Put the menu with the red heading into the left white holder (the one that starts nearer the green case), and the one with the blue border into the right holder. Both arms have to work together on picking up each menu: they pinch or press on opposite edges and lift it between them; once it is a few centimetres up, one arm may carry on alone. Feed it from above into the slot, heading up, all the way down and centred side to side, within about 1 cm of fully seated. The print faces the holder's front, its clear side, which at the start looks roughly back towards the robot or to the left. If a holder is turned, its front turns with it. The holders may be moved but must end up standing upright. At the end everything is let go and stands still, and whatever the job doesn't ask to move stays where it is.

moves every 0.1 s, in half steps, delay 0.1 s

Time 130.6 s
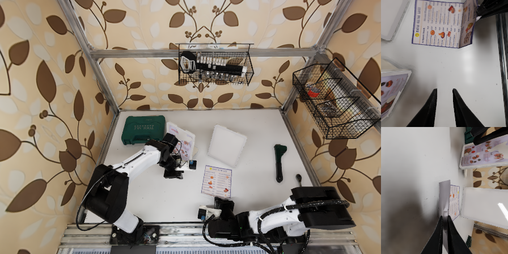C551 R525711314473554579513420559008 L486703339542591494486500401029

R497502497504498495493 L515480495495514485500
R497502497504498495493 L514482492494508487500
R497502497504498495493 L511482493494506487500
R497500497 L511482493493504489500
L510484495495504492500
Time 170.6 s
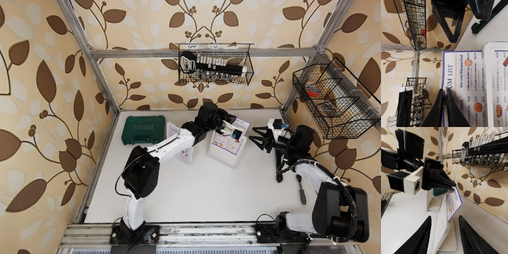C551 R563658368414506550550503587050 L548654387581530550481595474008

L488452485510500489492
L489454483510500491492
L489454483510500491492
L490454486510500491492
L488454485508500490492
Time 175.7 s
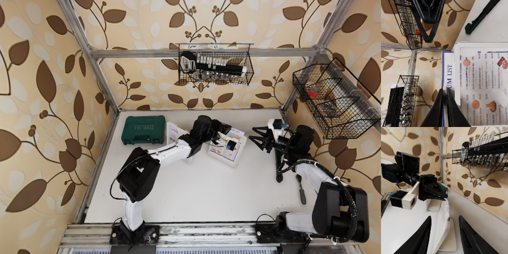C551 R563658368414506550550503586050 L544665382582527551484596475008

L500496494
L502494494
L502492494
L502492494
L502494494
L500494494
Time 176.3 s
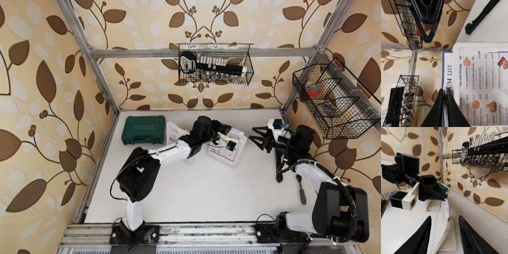C551 R563658368414506550550503586050 L544665382582526551484596476008

L499494496
L499494496
L499490497
L499490497
L499490497
L498490499
L498492499
L498492499
L498492499
L498490499
L498492499
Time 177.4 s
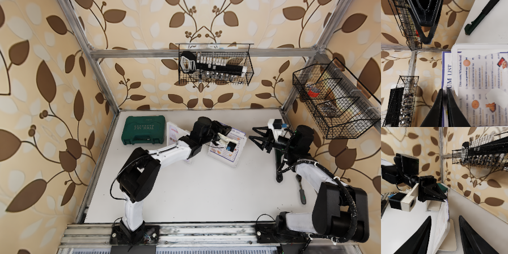C551 R563658368414506550550503586050 L544665381582526551484596476008

L500496500
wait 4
L503502499
L503502499498500499492
L505502498
R503498499 L505502498
R505498498 L506502496497500497492
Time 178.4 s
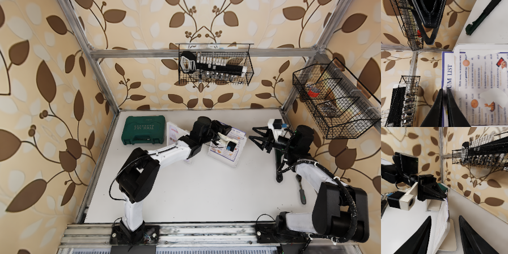C551 R563658368414506550550503586050 L544664381582526551485596477008

R516494491 L504502499
R523490485
R530484477 L502502501496500499514
R530482470 L502502501496500499512
R523484472499492502500 L500500500496500499510
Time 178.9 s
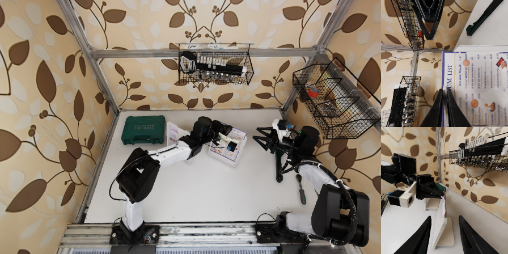C551 R569657366415506553553503585050 L544664381583525551485596477019

R515484478500492500500 L501498498
R504484484502492501500 L496494492
R499482491502492501500 L493492485
R496482492504492499500 L476484461496500499530
R496484494504494499500 L464478442496500499530
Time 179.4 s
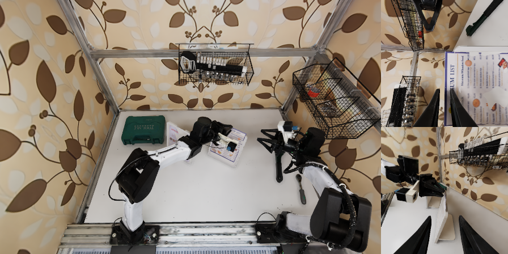C551 R571657364415507552552505585050 L544664380583525551485596477026

R497484497504494499500 L469478450498500499517
R499484497504496499500 L471476457
R499484497 L471488464
R499490497 L467504462495498502500
R499496497 L472502466495498502500
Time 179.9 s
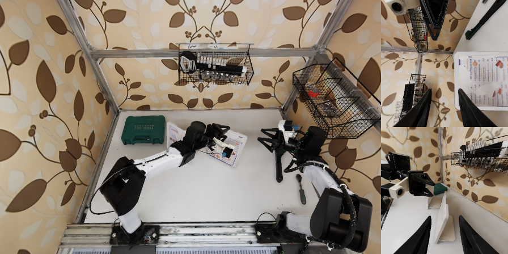C551 R571655363414506550550503586050 L536658369583523551486597478049

L477498470
L482502479495500502500
L485506482492500504500
L487510484492500504500
L487512484492500504500
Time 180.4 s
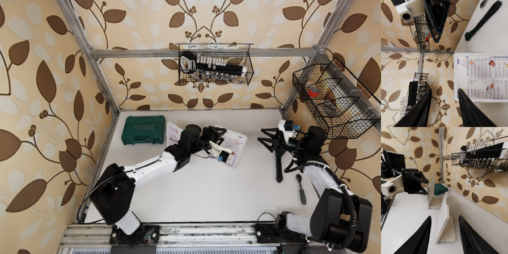C551 R571655363413506550550503587050 L533656365583522551487597479049

L485512484492500504500
L487510484493500502500
L488510485493500502500
L493510491493500502500
L496512494495500502500
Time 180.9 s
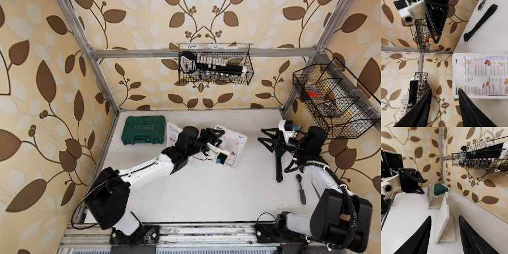C551 R571655363413506550550503587050 L531655363583523551487597478049

L499512497494500504500
L499512497494500504500
L499512497495500502500
L499508497
L499508497
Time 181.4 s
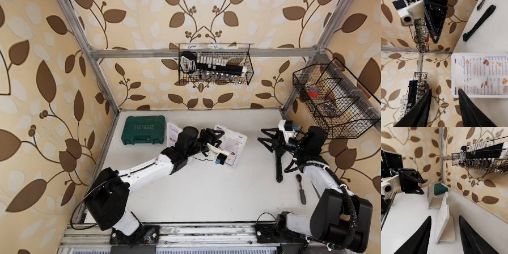C551 R571655363413506550550503587050 L531656362583524551486596477049

L499506497
L499504497
hold
hold
hold
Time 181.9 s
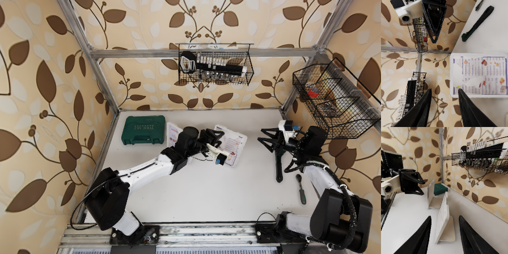C551 R571655363413506550550503587050 L531657362583525550486596476049

hold
hold
hold
hold
hold
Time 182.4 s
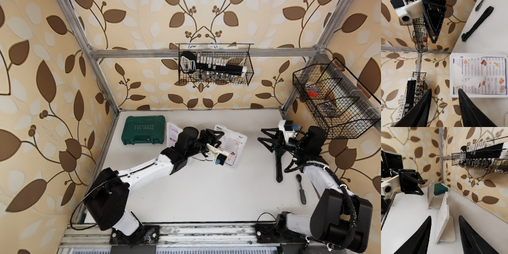C551 R571655363413506550550503587050 L531657362583525550486596476049

hold
hold
hold
hold
hold
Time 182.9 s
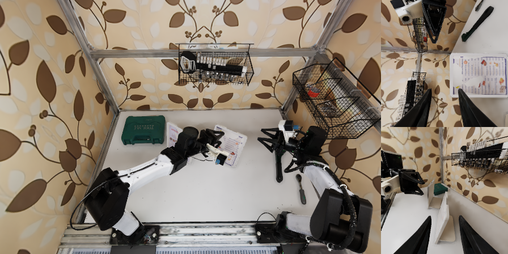C551 R571655363414506550550503586050 L531657362583525550486596476049

done
